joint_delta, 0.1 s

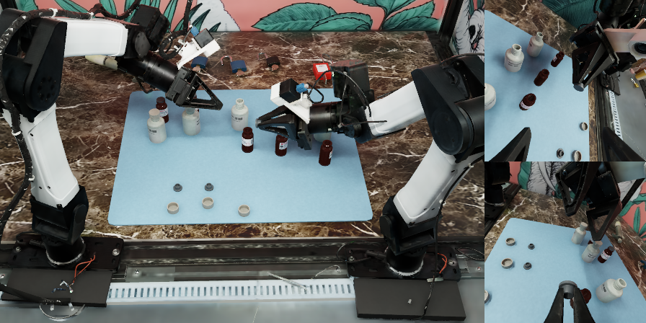R joints 23 78 25 25 -55 -41, 230 -52 134, 14 95 -28, 96 -6 27, 10. L joints -20 91 61 -36 59 26, 258 50 162, -13 -87 -48, -83 -17 53, 72. Camera -576 -33 862, 69 2 -72, 3 -100 0

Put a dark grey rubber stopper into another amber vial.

R479604491844387443490 L468512427743627286501
